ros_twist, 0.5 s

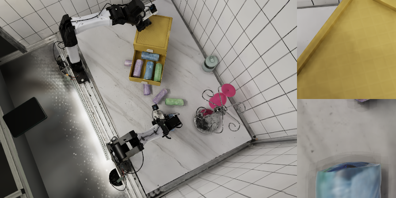R 320 -216 19, 18 42 -89, 98 -9 15, 28. L 487 264 236, 69 -6 -73, -9 -100 0, 0. Camera 163 -364 1391, 10 20 -97, 89 -45 0

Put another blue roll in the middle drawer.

right_twist: {linear: {x: 0.003, y: 0.040, z: 0.133}, angular: {x: 0.00, y: 0.00, z: 0.00}}
right_gripper: {position: 0.014}
left_twist: {linear: {x: 0.000, y: 0.000, z: 0.000}, angular: {x: 0.00, y: 0.00, z: 0.01}}
left_gripper: {position: 0.000}
